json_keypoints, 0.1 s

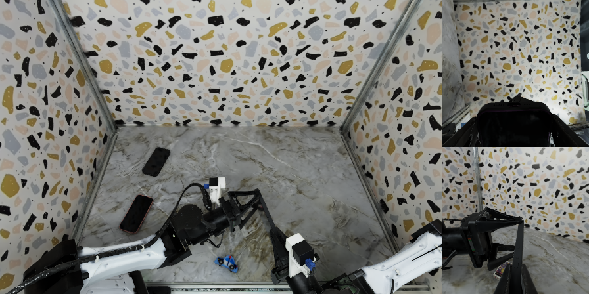R 82 -76 321, 93 38 2, 37 -92 7, 10. L 181 -37 294, 43 -90 11, -9 8 99, 74. Camera -138 62 889, 65 -1 -76, 0 -100 1
{"right": {"points": [-29.6, -121.2, 319.0, 75.9, -62.1, 319.7, 87.3, -90.2, 321.9]}, "left": {"points": [129.6, 70.5, 280.5, 177.1, -33.0, 340.8, 185.3, -40.9, 247.5]}}

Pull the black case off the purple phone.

{"right": {"points": [-43.7, -115.5, 305.9, 58.7, -52.0, 306.3, 67.7, -69.7, 307.7]}, "left": {"points": [122.6, 74.8, 272.9, 174.7, -28.5, 325.5, 181.5, -33.6, 242.4]}}
